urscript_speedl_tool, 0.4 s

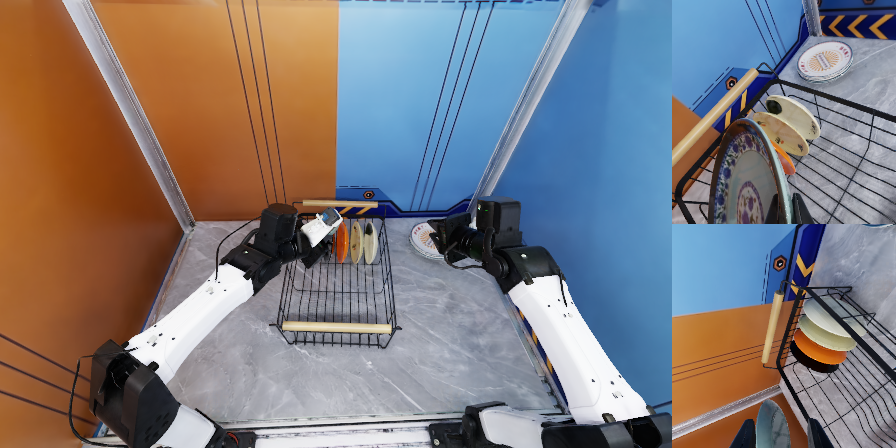R 245 501 482, -32 51 80, 21 86 -46, 27. L -15 538 486, 61 44 66, 57 32 -75, 7. Camera 852, 1 71 70, 100 -1 0

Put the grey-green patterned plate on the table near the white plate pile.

speedl(in_tool([-0.212, 0.005, 0.003, -0.05, -0.48, -0.37]), a=5) # right
rq_move(178) # right
speedl(in_tool([-0.010, 0.133, -0.006, -0.38, 0.27, 1.18]), a=5) # left
rq_move(255) # left
